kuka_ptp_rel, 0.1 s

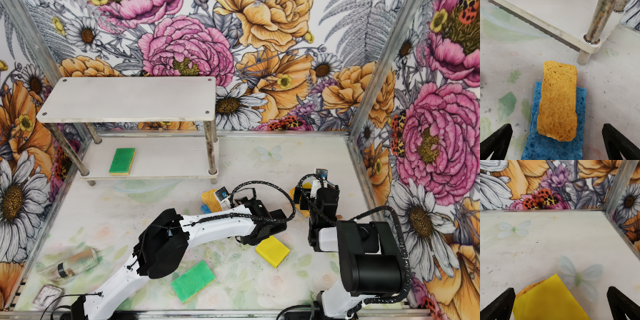R joints -2 90 22 48 4 0, 396 -332 102, 94 -11 -34, -10 -99 4, 94. L joints -64 142 119 -79 -56 -110, 317 -34 80, 70 46 -54, 60 -80 9, 93. Camera -139 -68 880, 64 -2 -77, -1 -100 1

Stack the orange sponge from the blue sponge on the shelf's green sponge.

L: PTP_REL {A1 -0.01, A2 -0.01, A3 0.05, A4 -0.08, A5 0.03, A6 0.01}
L: GRIP(94.2)
